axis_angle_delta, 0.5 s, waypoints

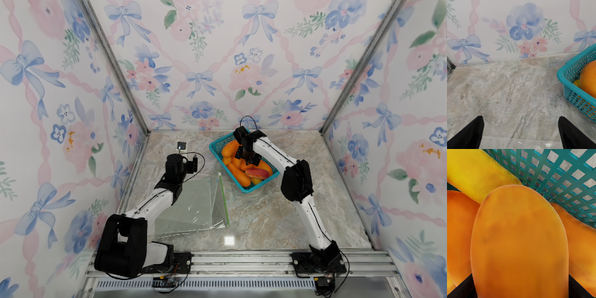R 468 -58 72, 28 -8 -96, -40 -91 -4, 80. L 410 249 184, 93 -6 -36, -9 -99 -6, 81. Camera -113 73 882, 63 0 -78, 0 -100 0

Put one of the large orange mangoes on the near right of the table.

right position: 0.2 -0.6 0.4; rotation: -0.82 -0.43 -0.38 1.2; gripper: 6.2
left position: 3.0 -5.7 -0.3; rotation: 0.13 0.71 -0.69 18.0; gripper: 8.1
